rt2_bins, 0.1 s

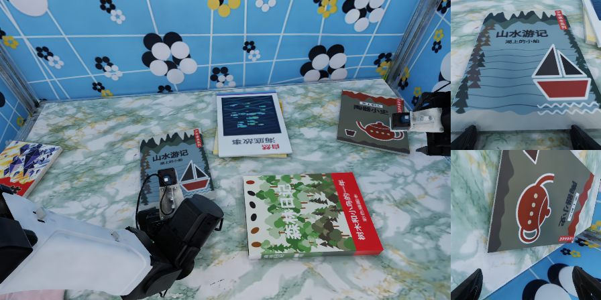R 441 -473 75, 55 0 -84, 83 -10 54, 93. L 322 103 14, 82 12 -56, 13 -99 -2, 93. Camera 21 3 542, 65 -2 -76, -7 -100 -3

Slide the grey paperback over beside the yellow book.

0 120 136 127 129 137 129 0 133 130 128 128 128 126 0
